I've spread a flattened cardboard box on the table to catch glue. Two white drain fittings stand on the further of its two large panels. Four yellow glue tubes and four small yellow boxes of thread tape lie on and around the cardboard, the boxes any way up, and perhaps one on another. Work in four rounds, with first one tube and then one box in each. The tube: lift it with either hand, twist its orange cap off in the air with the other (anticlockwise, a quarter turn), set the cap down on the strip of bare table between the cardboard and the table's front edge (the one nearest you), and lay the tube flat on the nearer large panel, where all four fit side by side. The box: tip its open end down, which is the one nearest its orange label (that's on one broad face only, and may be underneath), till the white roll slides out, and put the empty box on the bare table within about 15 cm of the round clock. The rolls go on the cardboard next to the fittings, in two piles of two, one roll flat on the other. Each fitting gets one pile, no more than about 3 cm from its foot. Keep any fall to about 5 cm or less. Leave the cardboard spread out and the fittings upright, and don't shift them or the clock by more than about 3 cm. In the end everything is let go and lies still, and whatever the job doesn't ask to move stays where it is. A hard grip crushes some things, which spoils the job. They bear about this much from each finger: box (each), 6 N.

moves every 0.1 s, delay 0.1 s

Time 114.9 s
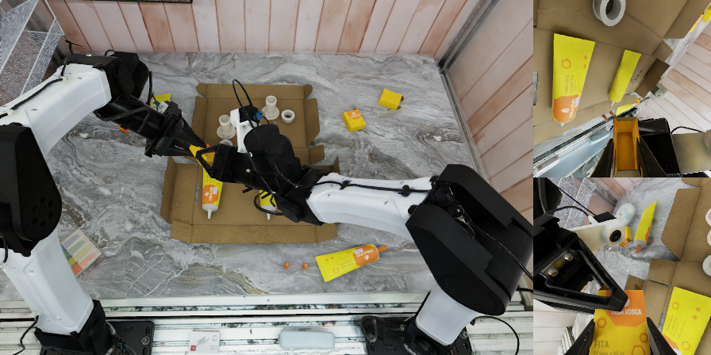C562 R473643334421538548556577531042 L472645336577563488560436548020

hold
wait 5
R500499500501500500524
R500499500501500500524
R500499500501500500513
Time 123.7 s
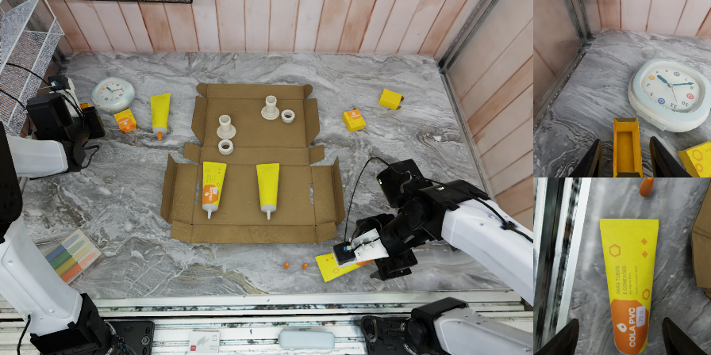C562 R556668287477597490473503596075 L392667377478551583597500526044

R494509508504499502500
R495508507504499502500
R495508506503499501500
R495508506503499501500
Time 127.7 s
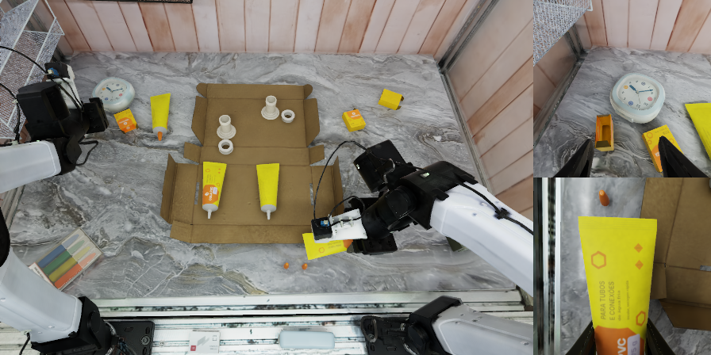C562 R544659295476597496493502600041 L404652369484550585598501518059

R479484522495534494490 L534489474503507505500
R478485523495534494490 L534489475503507505500
R478486523495534494490 L534491475503506505500
R477487523494534495490 L533492475502506505500
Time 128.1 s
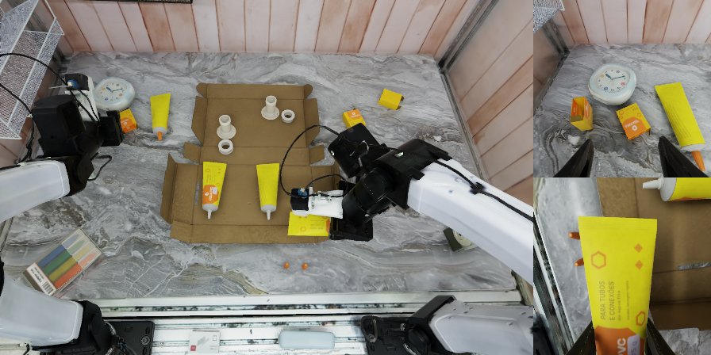C562 R537655300479598496517507598041 L414650363489549586599503510059

R477488523494534495490 L533494473502506505500
R477488522494534496490 L531495473502506505500
R477489522495533496490 L531497472501506504500
R477489522495533497490 L531498472501505504500
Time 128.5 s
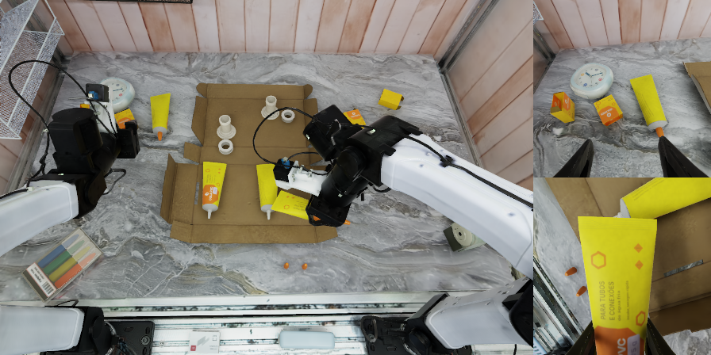C562 R528651307481598495548514587041 L427648355496547588600507501059

R476490522494532498490 L531498472500505504500
R475491522494532498490 L530500471500505504500
R474491522494532499490 L529502471499505504500
R473492521493532500490 L528504470499504504500
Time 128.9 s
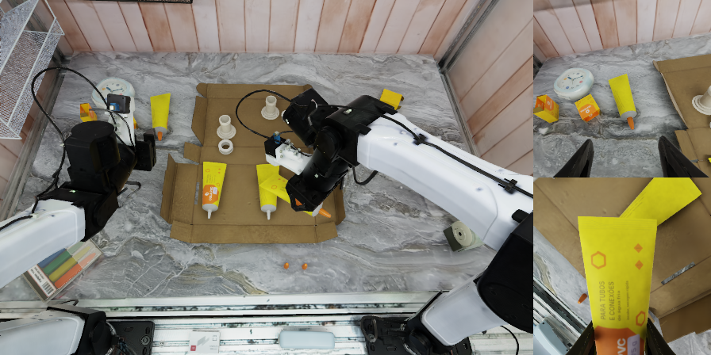C562 R520649313481598495571517569041 L439644347502544590599510492059

R473492520493532500490 L528504470499504504500
R472493520493532501490 L527505470499503504500
R471494520493531502490 L525505471499503504500
R471495520493531503490 L524505472498503504500
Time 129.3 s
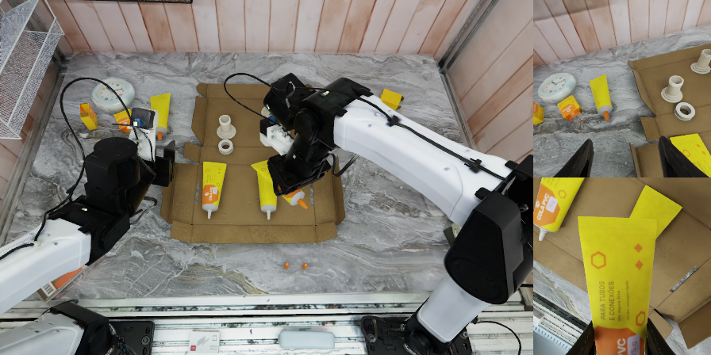C562 R512648319479598494587521545041 L452642340509542590598514484059

R471495521493531503504 L523506472498502504500
R469495522494531504490 L524504473499502504500
R468495523495531505493 L525502473500502503500
R468496523495531506493 L524499475501502503500
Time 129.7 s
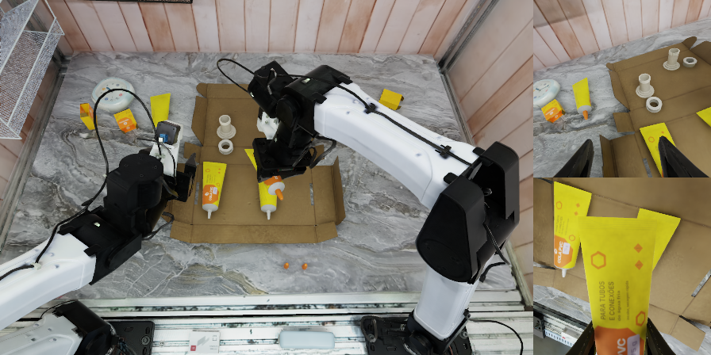C562 R505647324475597495594525521041 L462641333515542590596516477059

R468497524496531506493 L524495477502501502500
R470498523497528506490 L523498478501501503500
R471498522498525506490 L524501479500501504500
R474498521499522506490 L521499483500500504500
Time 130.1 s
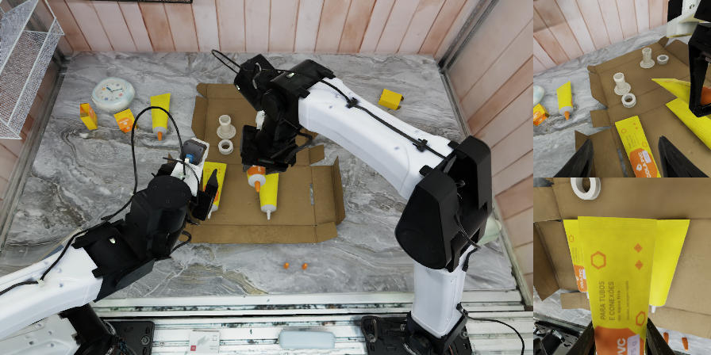C562 R497648328471596496595528491041 L474640323522541589593519468059

R477497521500519506490 L519499486501500503500
R480498519501516506490 L515499492501499502500
R481498518501514505490 L513499496502499501500
R482497517502512505490 L511500503
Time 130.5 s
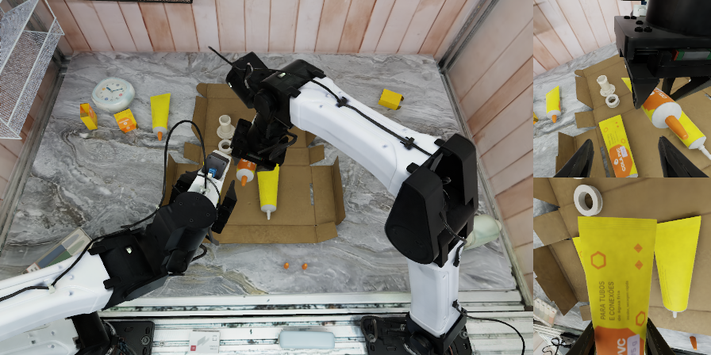C562 R494648331469595498593530477041 L481639319524541588591521465059

R482498517502511505490 L509501506502499500500
R481496517502511505490 L510501508
R479494518503510507490 L511499508502502497500
R476491517503510508490 L512497509502503496500
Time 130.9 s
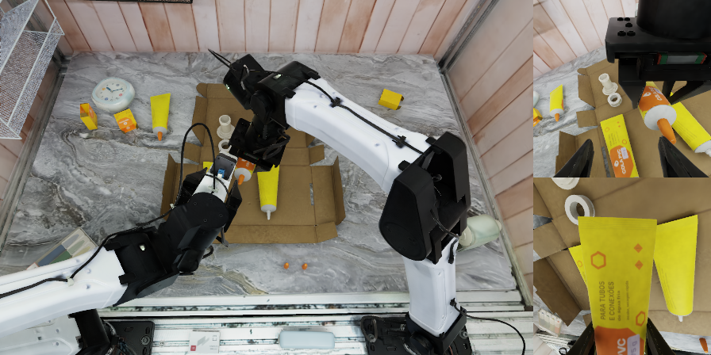C562 R493651333472596499591527468041 L482642321518541589592526469059

R474489516504509510490 L514496509502504495500
R475491513503507509490 L515495509501505495500
R477494508502505509490 L516495508501505495500
R477494506501503509490 L517494506501506495500
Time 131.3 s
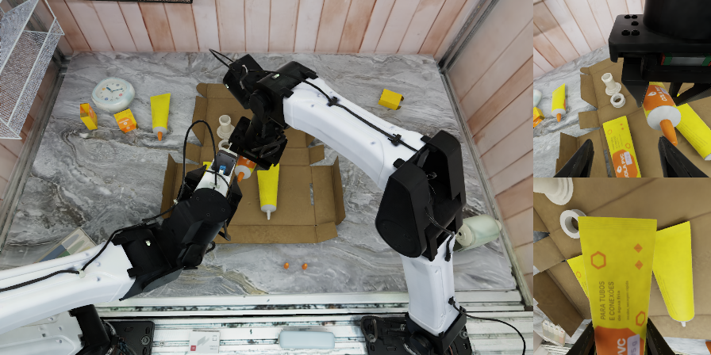C562 R494652334473596501589525463041 L481643324516541590592526471059

R477493506502502509490 L517495505501507495500
R477493506502502509490 L517496505501507494500
R477493506502502509504 L516499503500507495500
R476493505502502509490 L515501500500507495500
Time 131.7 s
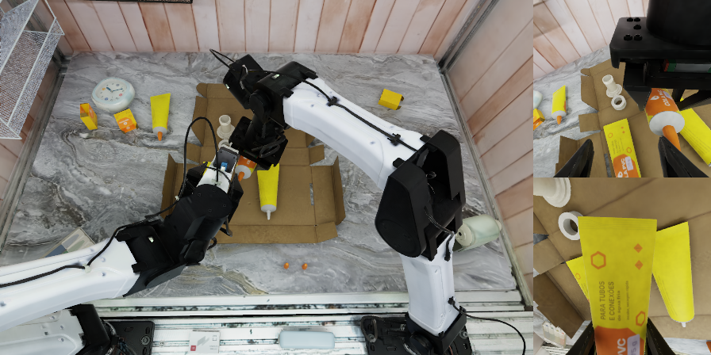C562 R494652335473596501589525462041 L481643325516541590592527472059

R476493505502502509493 L513503498499507497500
R476492505502501509493 L512505497499507497500
R477492504502500509493 L512505496499507497500
R479491504503499509490 L514505495499507496500
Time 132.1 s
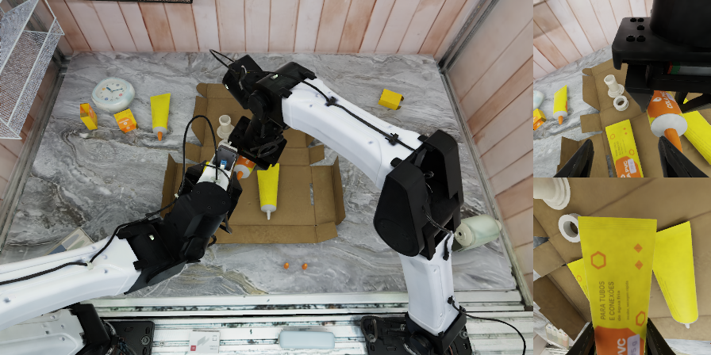C562 R493653335472596502588526460041 L480643326514540590592528473059

R482491502502499508490 L516505494498508496500
R483492501502499507490 L517505493498509495500
R484492501502499507490 L518505493498509495500
R484492501502499507490 L518506493498510495500
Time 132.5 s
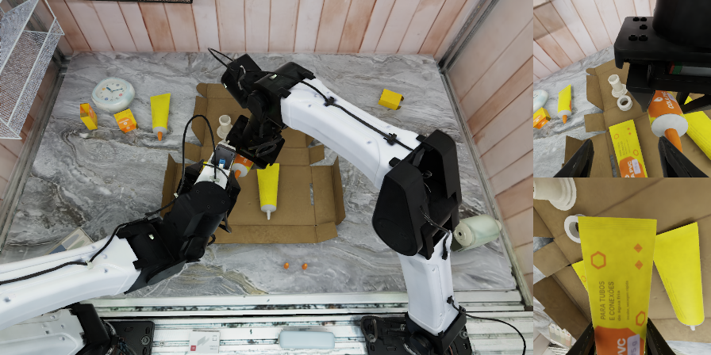C562 R492653336471596502588527460041 L479643327512540591592529475059

R485492501502499507490 L519506493498510495500
R485492501502499507490 L519506493498510495500
R485492501502499506490 L519506493498510495500
R485492500502499506490 L519506493498510495500
R485492501502499506490 L519506493498510495500
R485492501502499507490 L519506493498510495500
R485492501502499507490 L519506493498510495500
R485492501502499506490 L519506493498510495500
R500500500500500500490 L500500500500500500500
R500500500500500500504
R500500500500500500490
R501500499500499499493 L503501499
R503500498500499499493 L505501499
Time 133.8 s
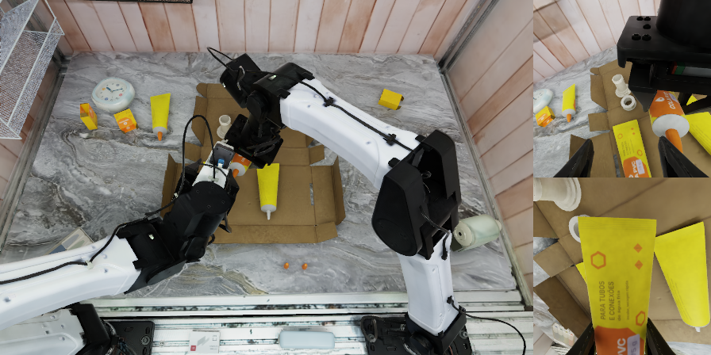C562 R491653336470595503587528459041 L478643327510539591593530477059

R503500498500499499493 L505501499499503499500
R503500499 L503497494499503498500
R503500499 L501493489500503498500
R503500499 L500491485500502498500
R505500501 L501491482
